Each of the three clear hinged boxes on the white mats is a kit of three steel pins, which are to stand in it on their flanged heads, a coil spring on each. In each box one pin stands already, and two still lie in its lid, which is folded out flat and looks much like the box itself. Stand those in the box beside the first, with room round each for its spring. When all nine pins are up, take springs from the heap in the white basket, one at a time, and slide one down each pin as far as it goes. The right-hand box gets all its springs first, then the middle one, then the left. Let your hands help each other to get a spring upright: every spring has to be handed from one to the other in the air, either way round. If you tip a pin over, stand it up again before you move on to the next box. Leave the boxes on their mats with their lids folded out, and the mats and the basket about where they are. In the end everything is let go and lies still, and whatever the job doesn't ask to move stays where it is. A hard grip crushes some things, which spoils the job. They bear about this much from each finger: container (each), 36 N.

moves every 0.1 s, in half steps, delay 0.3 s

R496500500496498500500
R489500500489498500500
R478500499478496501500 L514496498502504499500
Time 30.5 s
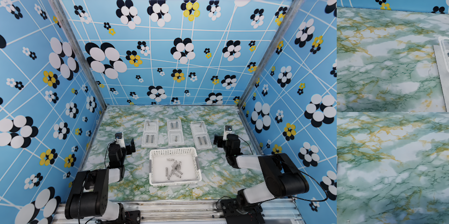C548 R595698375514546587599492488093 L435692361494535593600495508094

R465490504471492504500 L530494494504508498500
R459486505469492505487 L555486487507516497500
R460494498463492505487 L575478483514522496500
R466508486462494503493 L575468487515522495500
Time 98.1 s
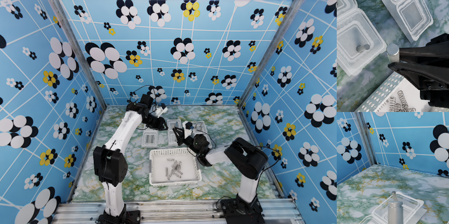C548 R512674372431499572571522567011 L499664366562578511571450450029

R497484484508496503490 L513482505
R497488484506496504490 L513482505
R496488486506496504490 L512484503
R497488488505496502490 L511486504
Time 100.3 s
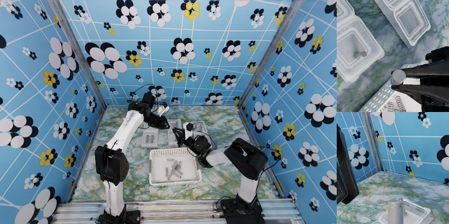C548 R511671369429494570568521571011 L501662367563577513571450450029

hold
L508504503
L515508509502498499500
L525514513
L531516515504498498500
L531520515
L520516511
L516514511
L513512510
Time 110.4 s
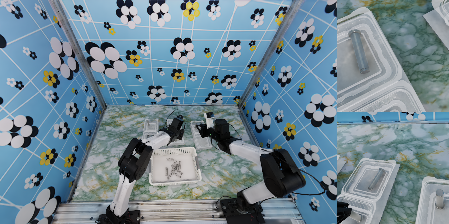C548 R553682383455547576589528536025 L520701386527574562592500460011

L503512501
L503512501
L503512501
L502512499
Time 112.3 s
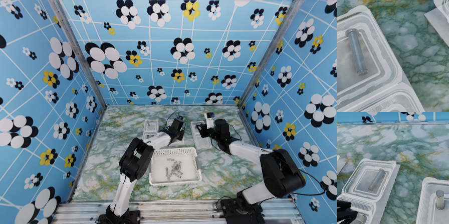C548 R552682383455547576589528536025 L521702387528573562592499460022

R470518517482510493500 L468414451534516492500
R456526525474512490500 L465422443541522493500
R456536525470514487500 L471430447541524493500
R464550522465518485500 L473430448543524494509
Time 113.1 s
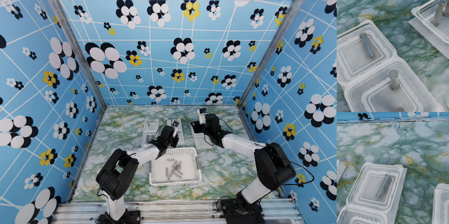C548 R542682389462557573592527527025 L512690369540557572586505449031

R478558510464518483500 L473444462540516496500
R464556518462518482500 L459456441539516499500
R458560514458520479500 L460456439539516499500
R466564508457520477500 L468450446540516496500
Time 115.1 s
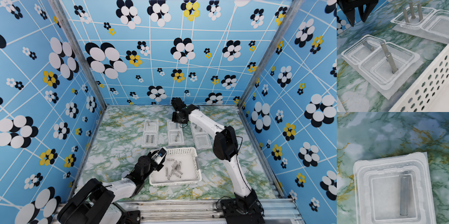C548 R520694402490589545599515493025 L497686341555529578573528438031

R510534483489502490500 L498480501508502499500
R507530486492500491500 L498482501506502499500
R502520490495500493500 L498490501
R503508497 L498496501
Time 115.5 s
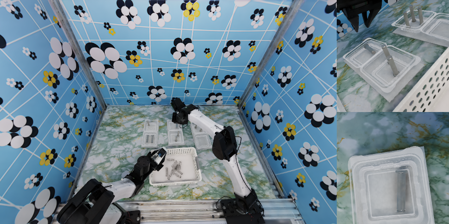C548 R521696400493590542599512491025 L497684341556527579573529438031

L500500500
hold
R499498503
hold
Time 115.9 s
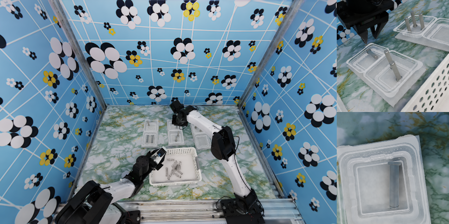C548 R522699399496592540599509491025 L496683341556525579573530438031

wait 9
R498508512
R499518518
R499536533
R501550539
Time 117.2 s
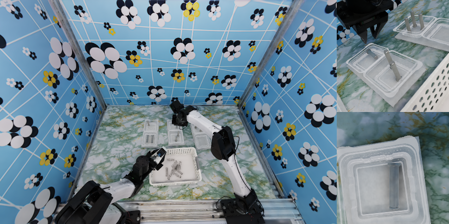C548 R522699399496592540599509491025 L496683341556525579573530438031

R502548536
R508544529
R507534521
R501528517
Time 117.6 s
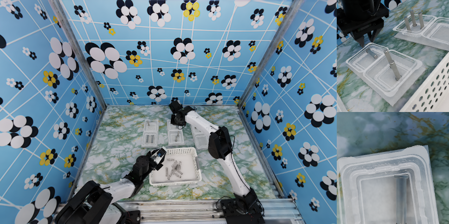C548 R520705404496591541599509490025 L496683341556526579573530438031

R500526515
R499524513
R502522510
R502522510
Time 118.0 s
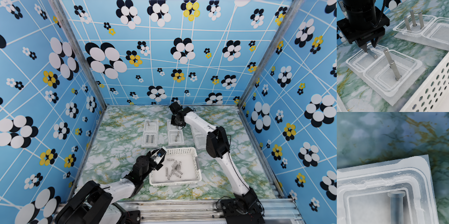C548 R521710406496591540599509489025 L496683341556526579573530438031

R504518509
R503518507
R504520505
R503520503
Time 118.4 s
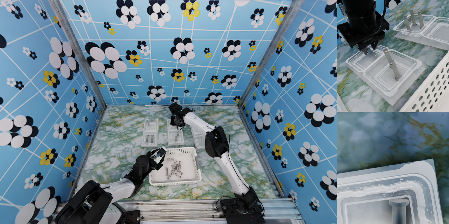C548 R520712407496591541599509490025 L496683341556526579573530438031

R504516505
R503514503
R505514502
R505512502
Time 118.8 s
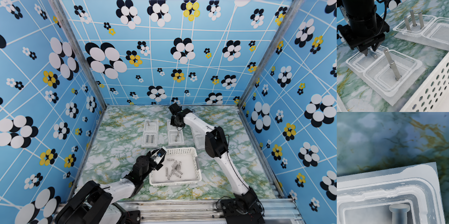C548 R520713408496591541599509490025 L496683341556526579573530438031

R505510502
R505510502
R504510500
R502508499
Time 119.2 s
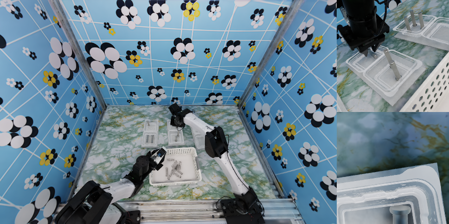C548 R520714408496591541599509490025 L496683341556526579573530438031

hold
hold
hold
hold
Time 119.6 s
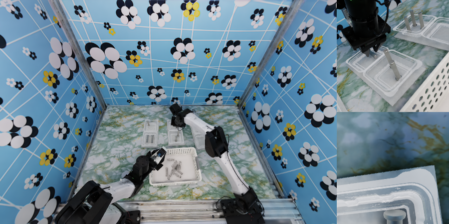C548 R521715408496591540599509491025 L496683341556526579573530438031

R499500498498500501475
R499500498498500501475
R499500498500500500490
R500500500500502500490
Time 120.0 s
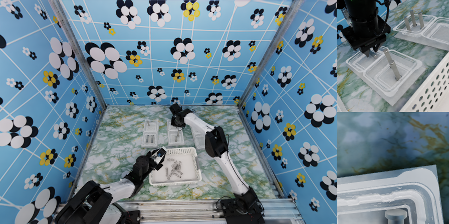C548 R521715408495592540599509491011 L496683341556526579573530438031

R502500499500502500490
R501492502
R501484502503502501490
R498462505506502504490
R498444505509500505490
R497414508514502507490
R495386509518502512490
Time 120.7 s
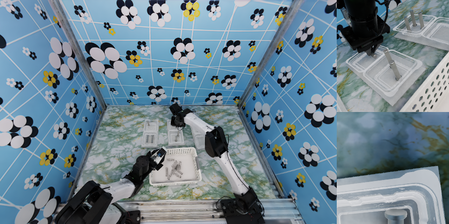C548 R520715408495591540599510491011 L496683341556526579573530438031

R495376509521502513490
R495364498516504517490
R494370485509506520490
R493400457490510522490
R491424434475514524490
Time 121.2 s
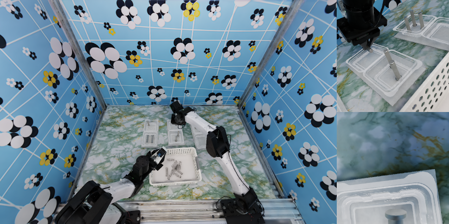C548 R520707409492589544599513492011 L496683341556526579573530438031

R490436417464516528490
R492442405458518529490
R491440399456518530490
R490440397454520531490
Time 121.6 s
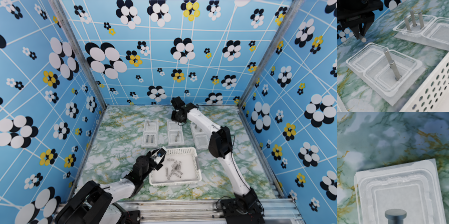C548 R519698405486591540597520487011 L496683341556526579573530438031

R490442397454520531490
R493450394452520530490
R494456391449520529490
R493458392449520529490
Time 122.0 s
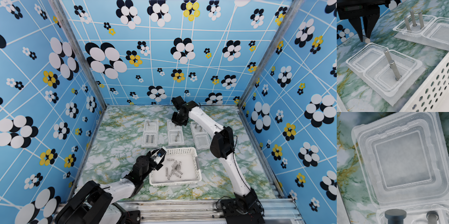C548 R517694391476595519592529472011 L496683341556526579573530438031

R491456395451520528490 L508496508
R490454402455518528490 L514496513
R493454423465516524490 L516496513
R491454434470514522490 L522506515
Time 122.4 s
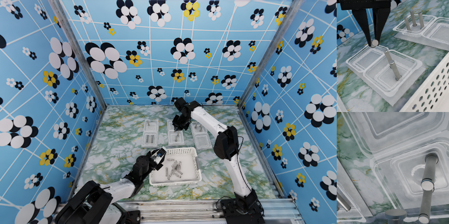C548 R516693377466594498585530457011 L497683342556525579573530438031

R491456445476512519490 L524510516
R495460448477510517490 L528510519494502502500
R495460454480508515490 L522510515494500501500
R497460462487508514490 L517512510494500501500
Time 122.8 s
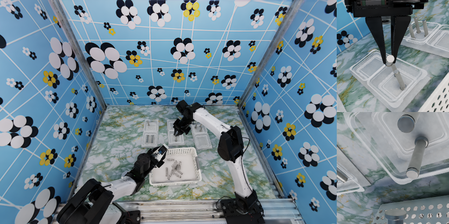C548 R515692368458590485579528446011 L499680345556523580573531440031

R498460466488506512490 L516516506492500501500
R498460470490506511490 L517516508492500501500
R497460473491506510490 L517516508492500501500
R501464471491506510490 L517516508494500501500
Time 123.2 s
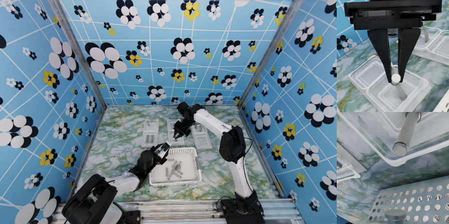C548 R514691363454587479577527442011 L502678348556523580573531439031

R501464473493504509490 L512518503492502501500
R502464480497502508490 L509520500494502501500
R500464485499502507490 L506518498494502501500
R503466486498502505490 L504518498494500501500
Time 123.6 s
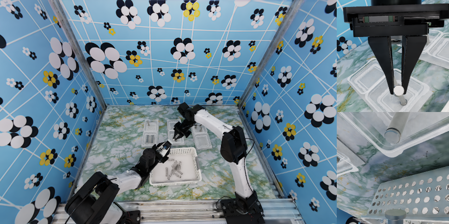C548 R514690361452584476575526439011 L504678350556523580573531439031

R503466486 L504516498
R503466486 L504516498
R503470488 L504514498
R504480489 L504508498
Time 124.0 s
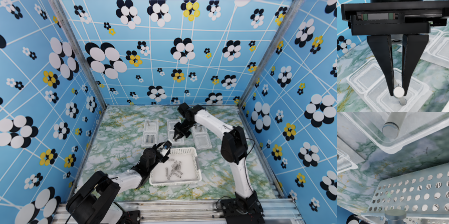C548 R513690361451584476575527439011 L504678350556524579573531439031

R505496491 L504502498
R504508494 L502502499
R503510497
R502508499
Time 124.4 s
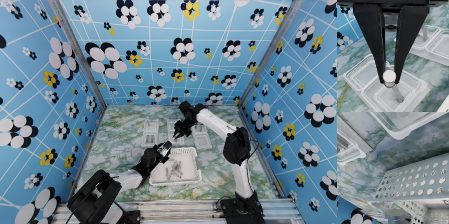C548 R513685360448582478573530439011 L504680350556525579573529439031

R501508502
R501508502
R501506502
R501506502
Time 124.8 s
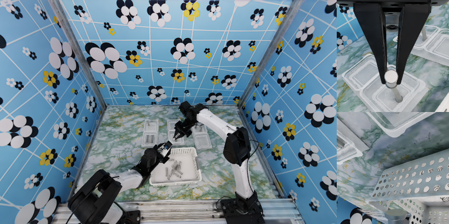C548 R514685359448582477573528438011 L504680349556525579573529438031

R500506500
R500506500
R500506500
R500506500
R500506500
R500506500
R500506500
R499504503
R499504503
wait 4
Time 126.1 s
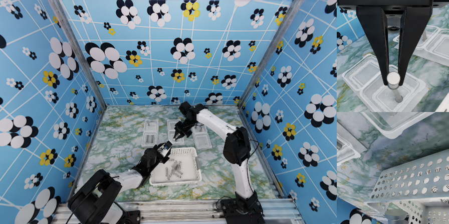C548 R514686359449582476573528438011 L504680349556525579573529438031

L505498507
L512498512
L520496522
L524496525
L523498523
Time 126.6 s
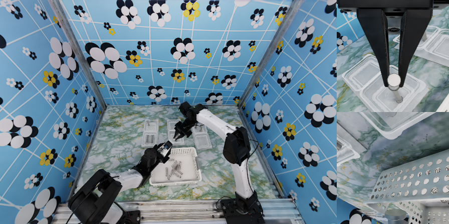C548 R514686359449582476573527438011 L505680350556525579573529438031

L514502513
L510504509
L509502507
L513498510
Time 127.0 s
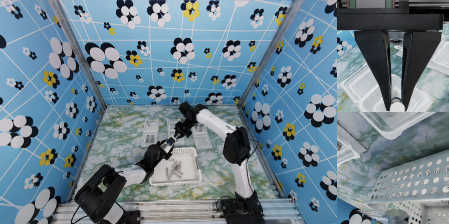C548 R514686359449582476573527438011 L508679354556524579573529439031

L512500508
L511500506
L511502504
L509502505
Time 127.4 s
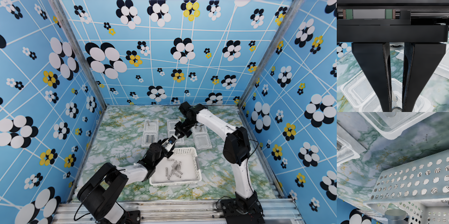C548 R514686359449582476573527438011 L510678356556524579573530439031

L506502504
L503506501
L501506497
L501506497
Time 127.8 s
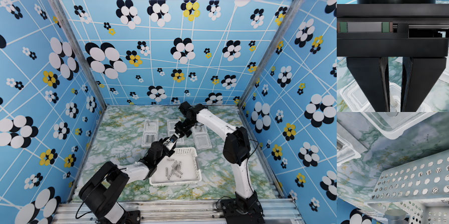C548 R514686359449582476573528438011 L512677358556524579573530439031

L501506497
L501504497
L501504497
hold
hold
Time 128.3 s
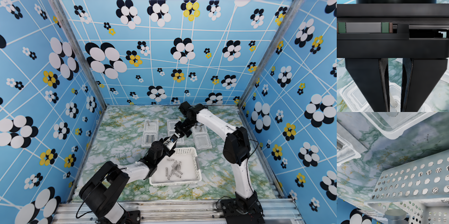C548 R514686359449582476573528438011 L512677358556525579573530439031

hold
L500500500498500501469
L500500500498500501469
L500500500501500502488
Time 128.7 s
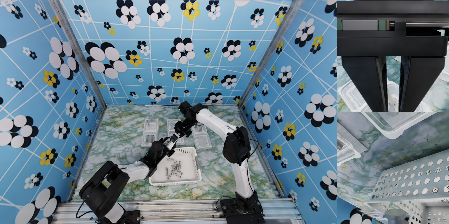C548 R514686359449582476573528438011 L512678357556525579573529438031

L500500500501500502491
L500500500501500502491
L500500500501500502491
hold
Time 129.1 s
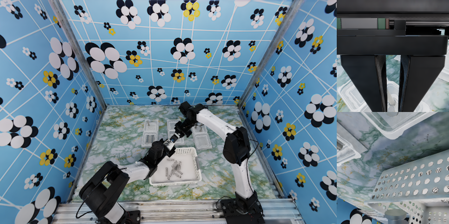C548 R514686359449582476573528438011 L512678357556526579573529438011

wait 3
R500500500500500500514
R500500500500500500511
R500498500500500500519
R500498500500500500509 L499494503
R505490502500500500505 L501490502
R511484504 L501490502
R522472506502498499500 L490492507498498496491
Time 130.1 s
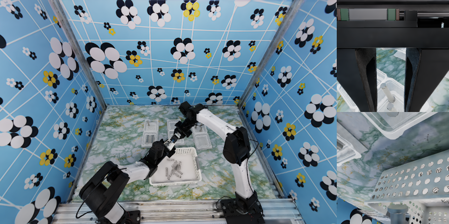C548 R514686359449582476573528438028 L512679357556528578573530438011

R532466504 L479494511493496499491
R538470492512494497500 L459498520482492499491
R540476483521490498500 L438502529474488500491
R540480467534486498500 L434506533463484501491
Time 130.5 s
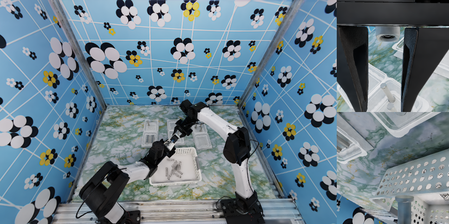C548 R515682361448582478573530438030 L512679357555528578573530438011

R538472466548484501500 L439518531455484502491
R532470473558482503500 L460528528449484503491
R524474479563480505500 L470538526444484502491
R520482485565478505500 L491546526442482503491
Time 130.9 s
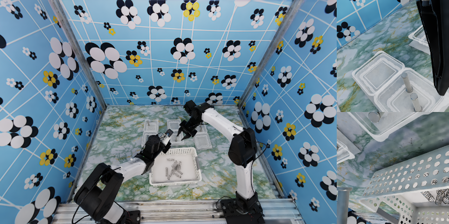C548 R522682358452585481575530441030 L503678364549536580577525442011

R519488488563480503500 L504560524441482504491
R511484500550484505500 L501562508450484504491
R504482505544486505500 L504556500457486506491
R502482506539488505500 L507546495465488504491
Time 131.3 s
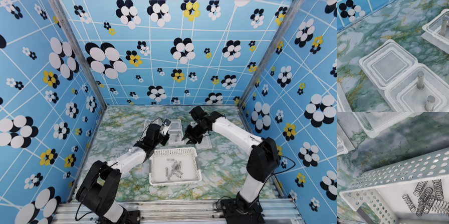C548 R529681350453588500580543459030 L501677373542553574582513444011

R506488498534490503500 L511536504469488505491
R504486494530490504500 L513532501473490503491
R501482497528490503500 L511530500477490503491
R500484500523492503500 L502528495481492502491
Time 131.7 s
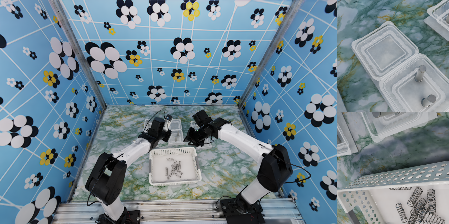C548 R530681349452587511582549469030 L503681376537565567585506448011

R499486498521492504500 L502528495482492503491
R500488496521494504500 L506524498484494503491
R501488493521492504500 L512522502484494503491
R500484496519494505500 L508522499486494502491
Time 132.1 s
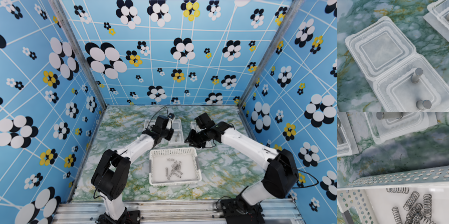C548 R531680349452586516582551475030 L505682376535569564586503449011

R497484499515494504500 L503522497487494501491
R496486502512496503500 L499522492489496500491
R496488500511496504500 L497520493492496501491
R496488500511496504500 L498518494492496501491
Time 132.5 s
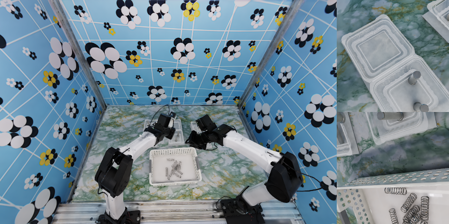C548 R532680348451585519583552478030 L507683378533572561587502451011

R496488500511496504500 L498518494492496501491
R497490499510496502500 L498516496494498501491
R497492499507496501500 L498510496
hold
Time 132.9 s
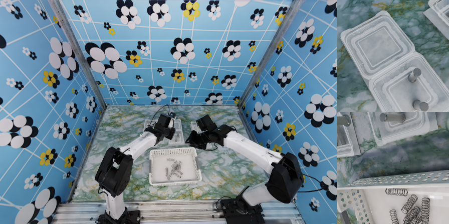C548 R532680348451585520582553479030 L506684377533573560587501452011

hold
hold
hold
hold
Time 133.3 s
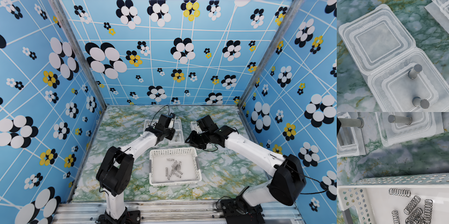C548 R531679349450583523582554483030 L506685377532574559588500452011

hold
L506506508
L509514516502500499491
L520530535506500498491
L528538549509500496491
L525522544511500495491
L521520539510500493491
